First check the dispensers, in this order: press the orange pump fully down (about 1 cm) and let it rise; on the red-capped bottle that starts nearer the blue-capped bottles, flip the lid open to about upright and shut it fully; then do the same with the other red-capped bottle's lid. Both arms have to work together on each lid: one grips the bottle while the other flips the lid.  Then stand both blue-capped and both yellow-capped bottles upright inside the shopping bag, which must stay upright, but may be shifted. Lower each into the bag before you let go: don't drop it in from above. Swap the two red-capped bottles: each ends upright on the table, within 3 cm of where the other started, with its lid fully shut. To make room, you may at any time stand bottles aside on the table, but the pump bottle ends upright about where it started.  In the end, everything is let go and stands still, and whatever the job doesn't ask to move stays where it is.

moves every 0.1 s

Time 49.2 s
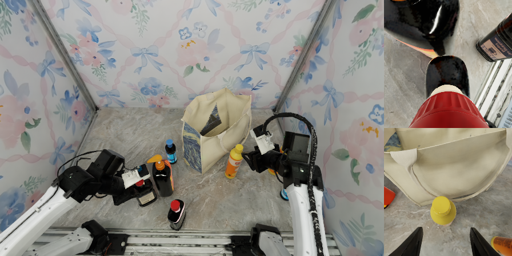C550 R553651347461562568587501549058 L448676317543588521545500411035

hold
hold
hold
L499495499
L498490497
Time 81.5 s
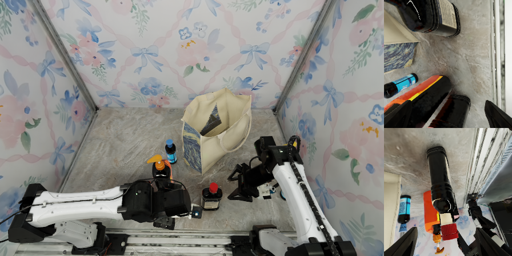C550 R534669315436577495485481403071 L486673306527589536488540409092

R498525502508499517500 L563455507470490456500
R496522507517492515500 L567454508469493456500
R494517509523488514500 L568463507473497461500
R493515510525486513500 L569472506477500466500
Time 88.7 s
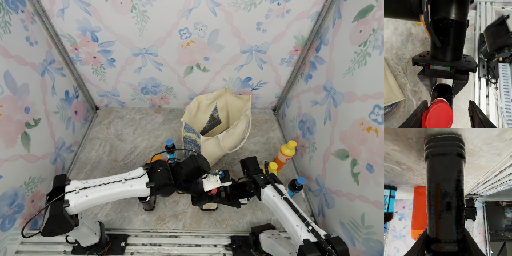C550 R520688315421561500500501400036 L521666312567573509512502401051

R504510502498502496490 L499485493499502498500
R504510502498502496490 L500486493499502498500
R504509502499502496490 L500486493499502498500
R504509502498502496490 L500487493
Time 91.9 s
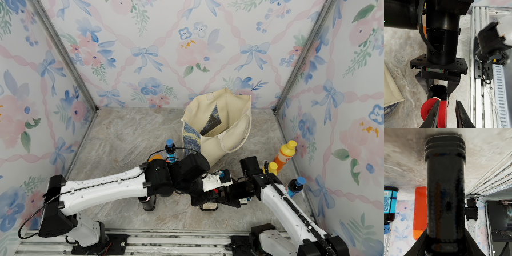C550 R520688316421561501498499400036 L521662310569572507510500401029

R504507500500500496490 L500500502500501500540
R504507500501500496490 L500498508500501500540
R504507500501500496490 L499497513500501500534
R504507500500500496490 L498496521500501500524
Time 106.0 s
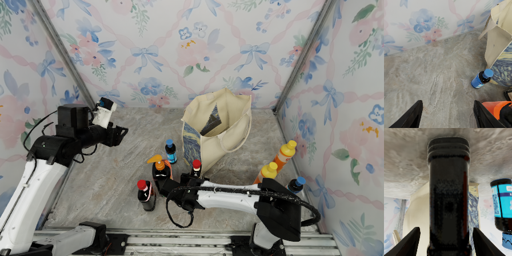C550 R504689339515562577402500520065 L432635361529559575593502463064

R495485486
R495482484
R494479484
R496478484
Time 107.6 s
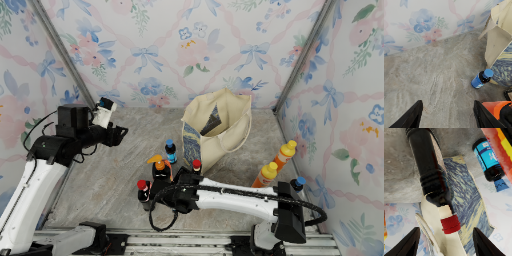C550 R501665332515561578416466543065 L432635361529559575593502463065

R525448512509530533500
R528447513510532535500
R529449514511533536500
R530452515512533536500
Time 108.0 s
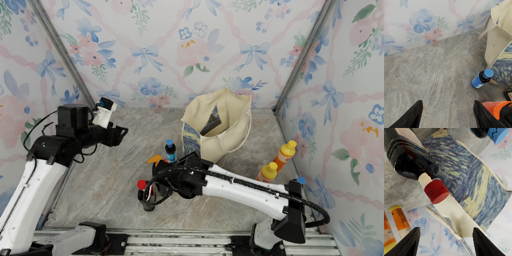C550 R507652338520560577448440561065 L432635361529559575593502463065

R530455515513533536500
R530456515514533536500
R528458515516533536500
R527460515517534536500
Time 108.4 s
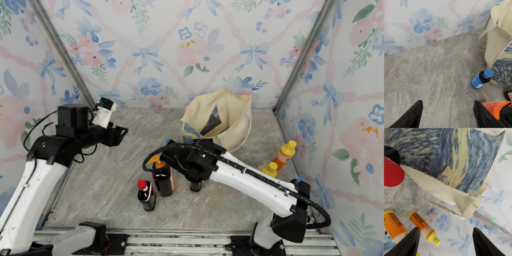C550 R515642345527558577492422562065 L432635361529559575593502463065

R526464516518533536500
R525467517518533535500
R524470517519533534500
R523470517521533534500
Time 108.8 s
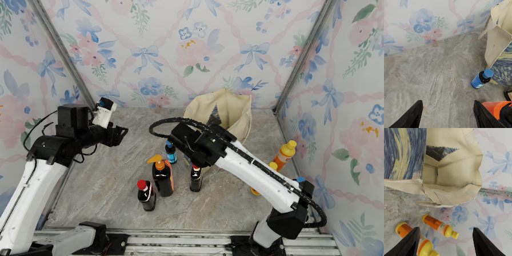C550 R523634352535556575535418545065 L432635361529559575593502463065

R523472517522532534500
R524474517523532534500
R524475518524533534500
R522477519525533533500
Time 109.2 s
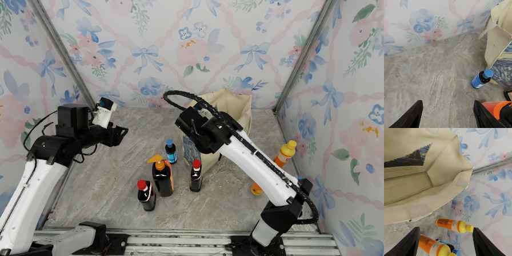C550 R530629359543553573568428512065 L432635361529559575593502463065

R522481520526533532500
R523483520527533531500
R524485521529533531500
R523486521530533530500
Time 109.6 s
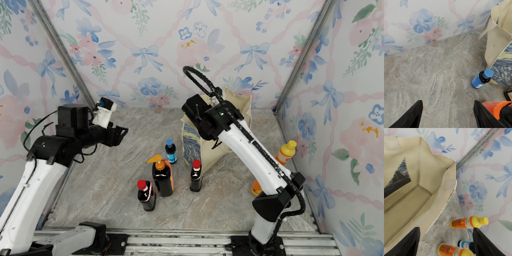C550 R537627367553550568582450473065 L432635361529559575593502463065

R523490522531532530500
R522492522533531529500
R520500520531528526500
R515505518529524523500
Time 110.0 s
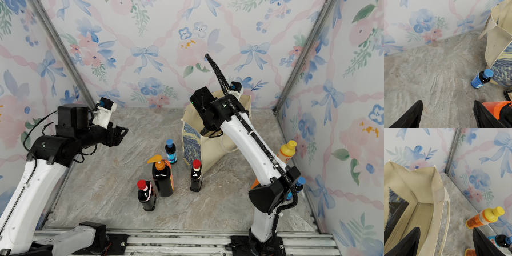C550 R545629374562548563577480440065 L432635361529559575593502463065

R508515512522516516500
R502520507516510511500
R499509502513505508500
R500489498513503508500
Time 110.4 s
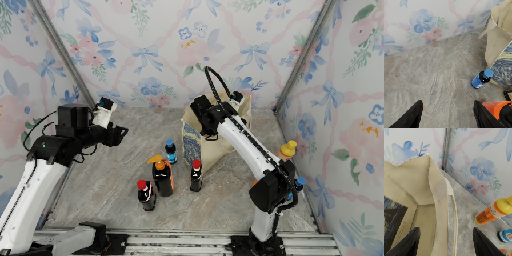C550 R546641377565548559571487431065 L432635361529559575593502463065

R501476496514502507500
R502475494512502506500
R502478494510502505500
R502480494508501504500
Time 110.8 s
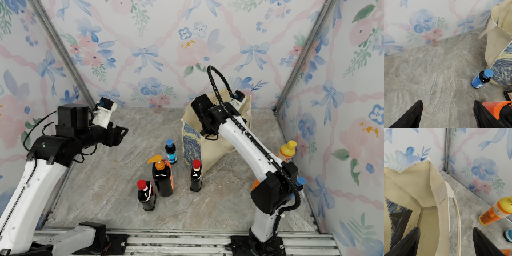C550 R546639377564547561571494430065 L432635361529559575593502463065

R502482495507501503500
R502485496505501502500
R501491499503501501500
R499497500
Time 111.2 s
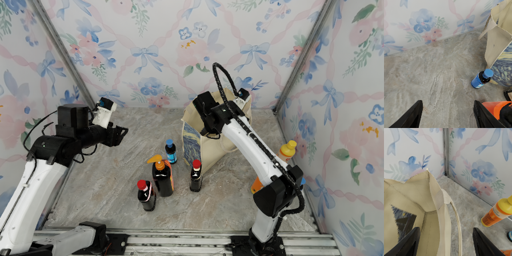C550 R547634376564545563570501428065 L432635361529559575593502463065

R499502500
R499504500
R499504500
R498504501
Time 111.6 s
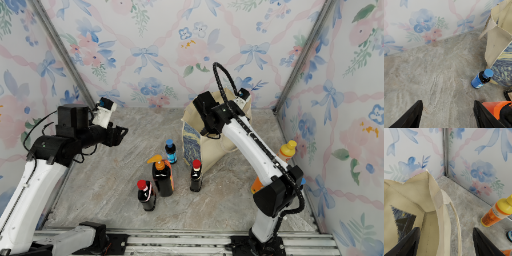C550 R547634376564545562570500428065 L432635361529559575593502463065

R498503501
R498503501
R498504502
R498504502
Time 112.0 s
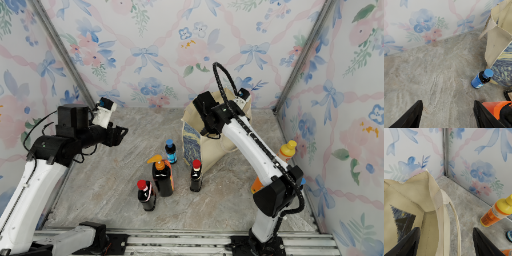C550 R547634376564545562570500428065 L432635361529559575593502463065

R498504502
R499503501
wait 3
R500504500499499502500
R500508500497499503500
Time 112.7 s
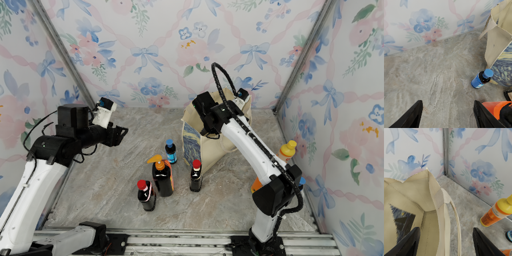C550 R547635376564545562570499428065 L432635361529559575593502463065

R500516500494499507500
R500523499491500510500
R499529499488500512500
R500532499487500512500
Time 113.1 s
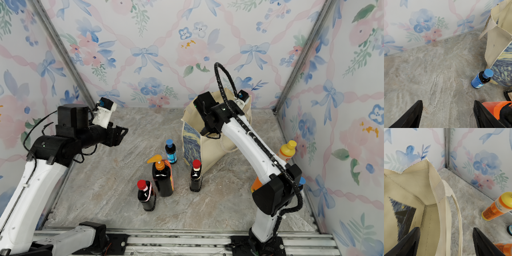C550 R546640376560553559571499429065 L432635361529559575593502463065

R500529499488500511500
R499524498490500510500
R499518497493500508500
R500513498495500505500
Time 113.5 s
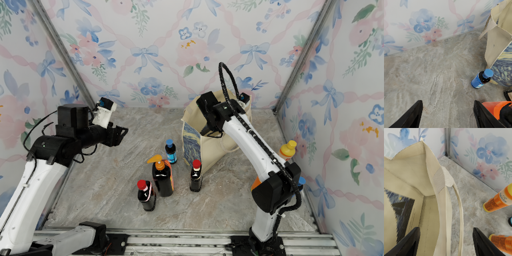C550 R546644376555562556571500430065 L432635361529559575593502463065

R501511498496501503460
R502509499497501502460
R502508499497501502460
R502508499497501502475
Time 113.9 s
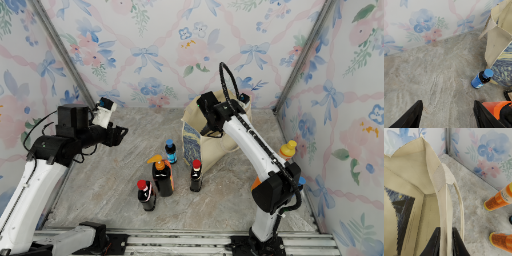C550 R546645376554563555571502429010 L432635361529559575593502463065

R502507499497501501487
R501507497496499499495
R501507497496499499495
R501507497496499499495
R504507500496497499495
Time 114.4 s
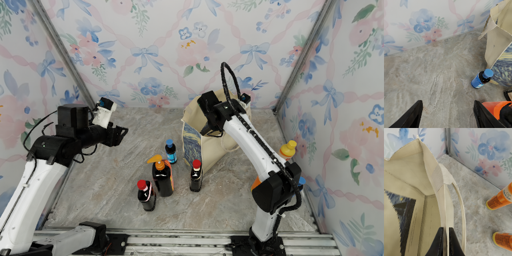C550 R546645377554563556570504428006 L432635361529559575593502463065

R506507503496494499495
R510506508496490499495
R513507511495486498495
R516506516495481498495
